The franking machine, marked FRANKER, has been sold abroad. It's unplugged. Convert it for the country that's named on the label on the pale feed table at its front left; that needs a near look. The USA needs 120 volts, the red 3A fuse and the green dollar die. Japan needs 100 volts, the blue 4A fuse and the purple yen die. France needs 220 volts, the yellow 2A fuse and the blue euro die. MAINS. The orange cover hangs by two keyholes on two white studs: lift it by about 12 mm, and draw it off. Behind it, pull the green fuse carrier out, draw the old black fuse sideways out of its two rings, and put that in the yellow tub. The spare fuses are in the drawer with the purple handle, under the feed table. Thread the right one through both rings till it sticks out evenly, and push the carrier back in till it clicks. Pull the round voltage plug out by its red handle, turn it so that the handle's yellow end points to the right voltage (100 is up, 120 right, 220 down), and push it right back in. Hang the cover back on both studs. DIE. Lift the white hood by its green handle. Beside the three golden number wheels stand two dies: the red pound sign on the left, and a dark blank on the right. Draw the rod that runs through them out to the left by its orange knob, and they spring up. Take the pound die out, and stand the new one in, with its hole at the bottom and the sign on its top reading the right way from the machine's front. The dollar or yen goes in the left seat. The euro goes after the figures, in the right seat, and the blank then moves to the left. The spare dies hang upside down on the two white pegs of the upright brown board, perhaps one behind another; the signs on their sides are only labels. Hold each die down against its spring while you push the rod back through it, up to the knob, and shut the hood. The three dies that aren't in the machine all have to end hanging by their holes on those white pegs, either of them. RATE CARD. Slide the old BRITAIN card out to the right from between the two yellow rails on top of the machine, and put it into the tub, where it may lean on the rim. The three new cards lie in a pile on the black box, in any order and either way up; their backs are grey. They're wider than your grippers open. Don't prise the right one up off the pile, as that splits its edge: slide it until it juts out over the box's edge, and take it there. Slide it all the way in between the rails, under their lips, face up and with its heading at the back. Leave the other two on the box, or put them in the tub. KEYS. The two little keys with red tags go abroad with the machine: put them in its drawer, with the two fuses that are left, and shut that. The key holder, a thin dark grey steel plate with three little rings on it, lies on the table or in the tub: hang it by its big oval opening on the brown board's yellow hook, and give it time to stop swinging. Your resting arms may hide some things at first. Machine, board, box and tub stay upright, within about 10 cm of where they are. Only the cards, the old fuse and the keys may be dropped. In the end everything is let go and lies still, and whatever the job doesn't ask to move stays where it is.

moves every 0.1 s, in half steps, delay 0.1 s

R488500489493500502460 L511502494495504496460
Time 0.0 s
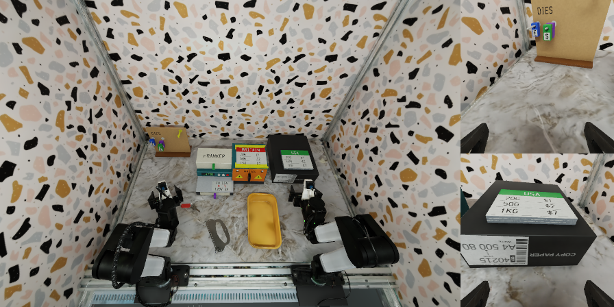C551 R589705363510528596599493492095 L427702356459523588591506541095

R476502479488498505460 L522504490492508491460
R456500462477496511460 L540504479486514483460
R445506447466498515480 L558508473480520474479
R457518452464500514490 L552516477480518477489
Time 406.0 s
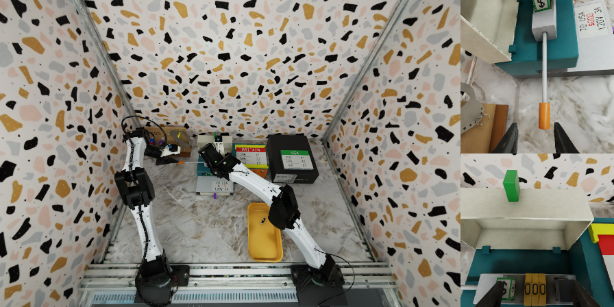C551 R489685395499559580600501500068 L435694395571567522506525403036

L492510493498504506500
L494510495496502505500
L494510495496500505500
L495510493495500503500
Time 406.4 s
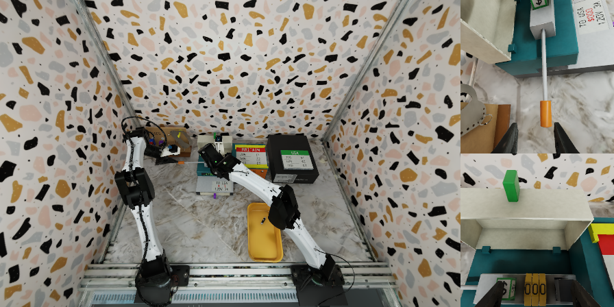C551 R489685395499559580600502500068 L435694395571567522504527404036

L498508493
L498506493
L500506497
L500504497
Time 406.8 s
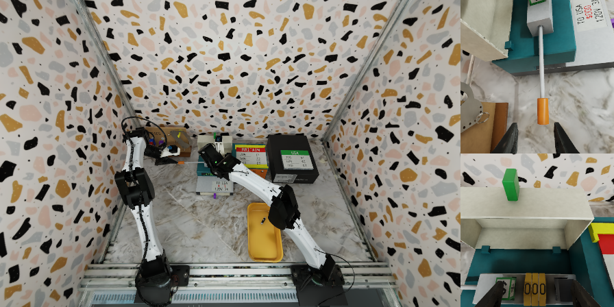C551 R489686395499560580600501500068 L434695395570569521503526403036

R500496500 L501504498
R500494500
R500494500
R500500500 L506510500
R498502499 L508516499
R498512499 L516530503
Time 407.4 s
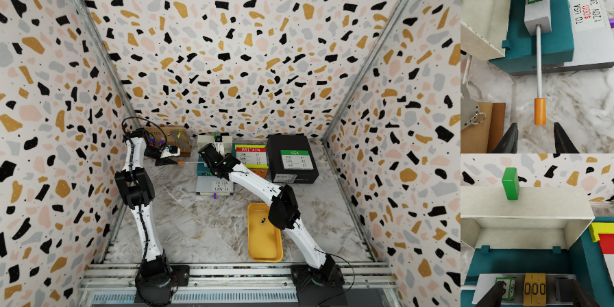C551 R489686395499560580600501500068 L434697394570569519503523403036

R496516499503502500500 L518528510506500500500
R496510499 L514514515510498501500
R496504499 L518496521514500502500
R495510496 L524488521514500502500
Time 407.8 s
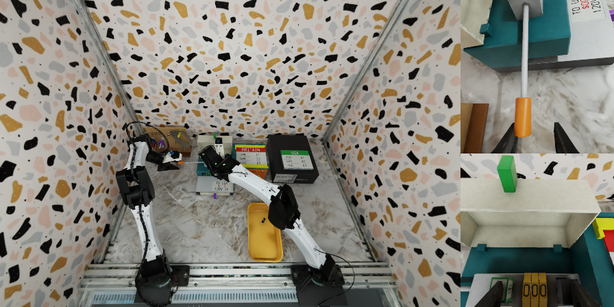C551 R489689395500559580600501499068 L435706392571569516504519402036

R497512495 L521478518514500502500
R495512493 L517470514513500501500
R497514492 L511462515513498501495
R498518490 L508458512513498501495
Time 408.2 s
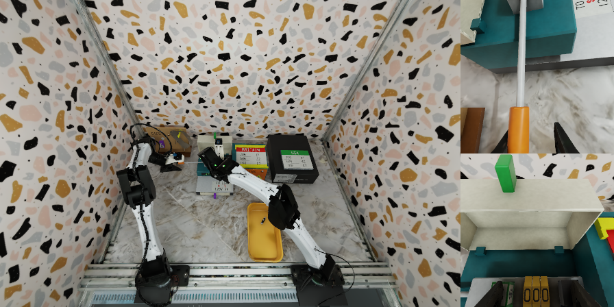C551 R489690396500557582600502498068 L437709393571569517504520402035

R498518487 L508458512513500501492
R499514486494498498500 L509458511513500501492
R499514486493498496500 L509458508510500501492
R499514486493496496500 L508466507510500501492
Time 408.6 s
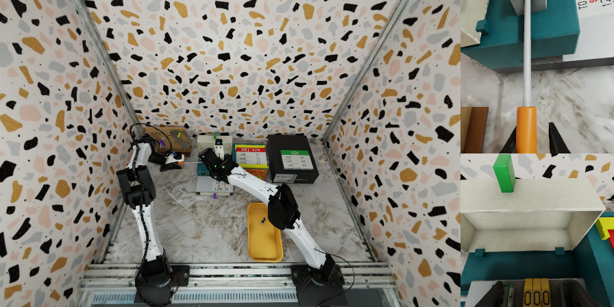C551 R489691397501556583600503497068 L437707394570569518504522402025

R499514486493496496500 L506480505506500500492
R499514486493496496500 L502496504501500498492
R499514486493496496500 L502506501498500499492
R498512487493496496500 L502508501498500499494
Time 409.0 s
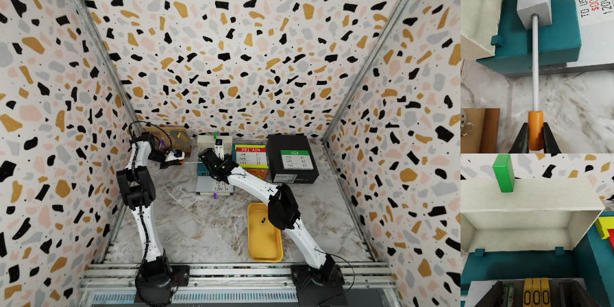C551 R489691396501556583600503497068 L438703395569569521504526403014

R499512489493496496500 L500508500498500499494
R498512490493498496500 L500508500498500499495
R498512490494498498500 L500506500498500499495
R498510493495498496500 L500506500498500499506
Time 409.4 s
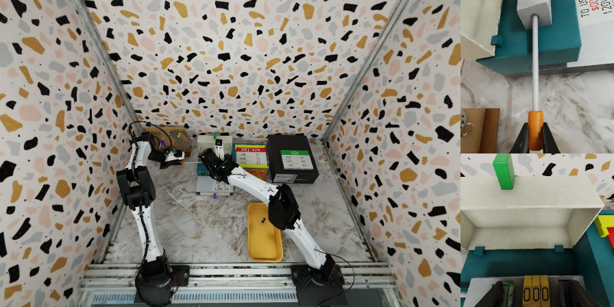C551 R489691396501557582600502497068 L438703395569569521504526403014

R497510495 L500506500
R498510496 L500506500
R500510497 L500504500
R498508499
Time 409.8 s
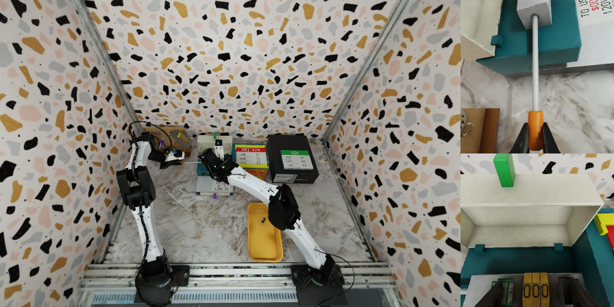C551 R489691395501557582600502497068 L438703395569569521504526403014

R500508500 L500498500499500502500
R500508500 L500494500499500504500
R499508502 L500490500499500507500
R500508500 L498486499499500510500
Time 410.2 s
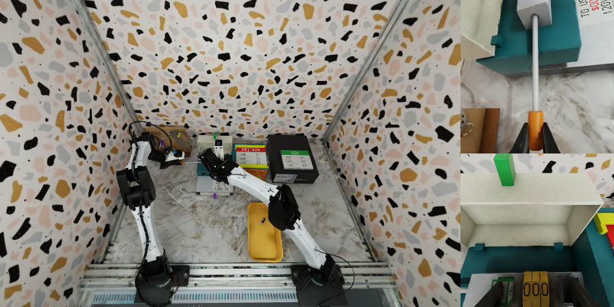C551 R489691395501558582600502498068 L438703395569569521504526403014

R499508502 L498488499499500510500
R499508502 L498490499498500509500
R499508502 L497490497499500507500
R499508502 L497490497499498507500
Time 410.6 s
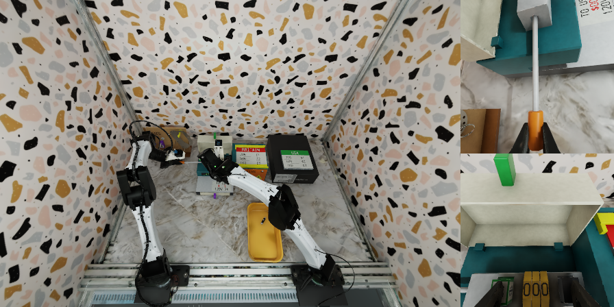C551 R489691395501558582600502498068 L438702395568570521503526403014

R499508502 L497492497
R499508502 L497492497
R499506502 L497492497
R499506502 L496492499
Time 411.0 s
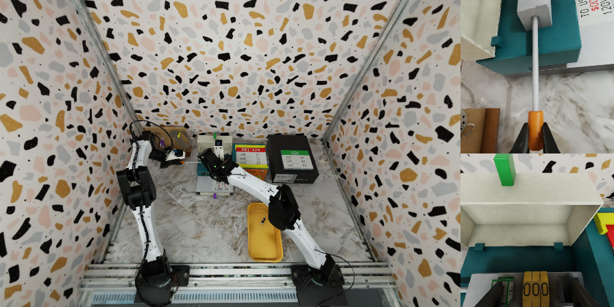C551 R489691395501558582600502498068 L438702395568570520504525403014

R500506500 L496492499
R500506500 L496492499503500505500
R500506500 L497492500503502505500
R500506500 L497496500
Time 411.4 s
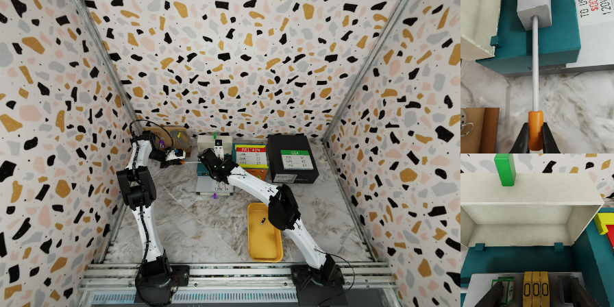C551 R489691395501558582600501498068 L438702395567571520504524403014

R500506500
R500506500
R500506500
R500506500
R500506500
R500506500
R500506500 L502496501
R501506498 L504494501
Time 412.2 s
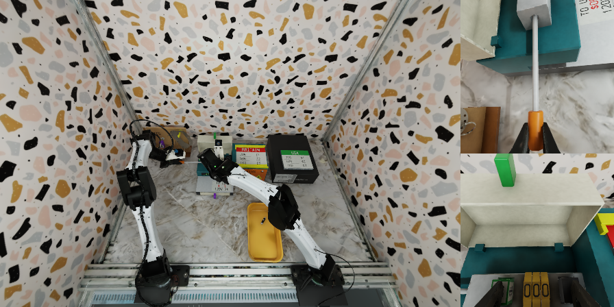C551 R489691395501557582600502497068 L438701395566572521503525403014

R501506498 L513494501500500497500
R501504498 L521496500498500493500
R501504498 L521496500498500493500
R501504498 L524496500497500492500
